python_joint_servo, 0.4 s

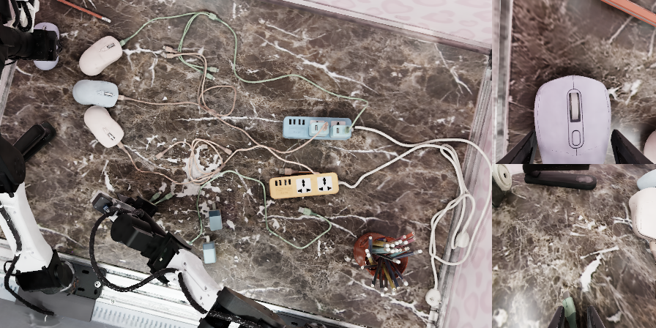R joints 70 127 73 15 3 2, 196 218 20, 31 71 -64, 92 -40 0, 23. L joints 21 145 128 -61 9 10, 508 480 22, 22 -7 -97, 18 -98 11, 73. Camera 305 -52 1169, 4 0 -100, 24 -97 1
right.servo_j([1.219, 2.220, 1.270, 0.257, 0.059, 0.038])
right.gripper.move(0.023)
left.servo_j([0.372, 2.535, 2.226, -1.060, 0.157, 0.176])
left.gripper.move(0.073)

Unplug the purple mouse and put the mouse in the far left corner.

right.servo_j([1.226, 1.985, 1.234, 0.072, 0.063, 0.042])
right.gripper.move(0.024)
left.servo_j([0.370, 2.220, 1.965, -1.007, 0.137, 0.220])
left.gripper.move(0.074)
